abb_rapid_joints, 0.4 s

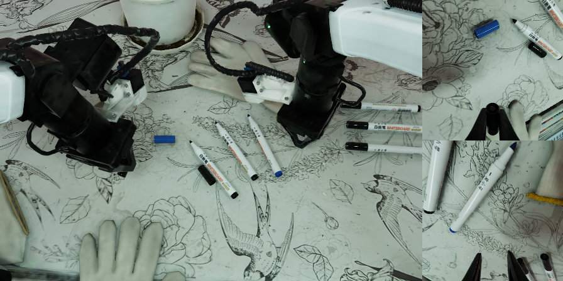R joints 31 111 81 -62 0 -31, 294 -122 55, -5 -3 -100, 89 -45 -3, 29. L joints -28 79 48 -46 14 -10, 213 148 76, 6 -33 -94, -33 -90 29, 13. Camera -108 -5 703, 51 4 -86, 7 -100 0
T_ROB_R: MoveAbsJ [31.4,111.3,80.5,-62.1,0.5,-31.4], vmax, fine, tool0;
T_ROB_R: g_MoveTo 28.6;
T_ROB_L: MoveAbsJ [-27.7,79.3,47.5,-46.3,14.1,-9.6], vmax, fine, tool0;
T_ROB_L: g_MoveTo 13.3;

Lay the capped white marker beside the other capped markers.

T_ROB_R: MoveAbsJ [42.4,111.2,82.0,-61.5,0.6,-7.3], vmax, fine, tool0;
T_ROB_R: g_MoveTo 27.5;
T_ROB_L: MoveAbsJ [-27.5,75.1,44.6,-42.2,16.9,-16.2], vmax, fine, tool0;
T_ROB_L: g_MoveTo 0.0;
